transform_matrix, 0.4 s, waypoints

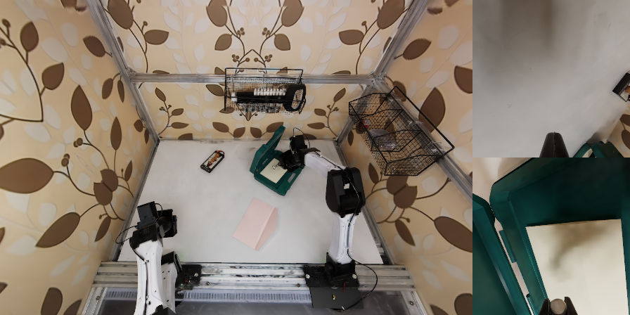R 510 -168 65, 44 31 -84, -70 -47 -54, 11. L 196 327 95, 59 -11 -80, 81 14 57, 0. Camera -125 61 893, 63 1 -77, 1 -100 0
right matrix: 0.560 -0.700 0.444 0.510 -0.829 -0.467 0.308 -0.168 -0.008 -0.540 -0.841 0.065; gripper: 0.011
left matrix: -0.048 0.808 0.587 0.196 0.985 0.136 -0.107 0.327 -0.166 0.573 -0.802 0.095; gripper: 0.000

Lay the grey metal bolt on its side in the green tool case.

right matrix: 0.575 -0.705 0.415 0.510 -0.816 -0.458 0.352 -0.161 -0.058 -0.541 -0.839 0.045; gripper: 0.000
left matrix: -0.048 0.809 0.586 0.196 0.985 0.136 -0.107 0.327 -0.167 0.572 -0.803 0.094
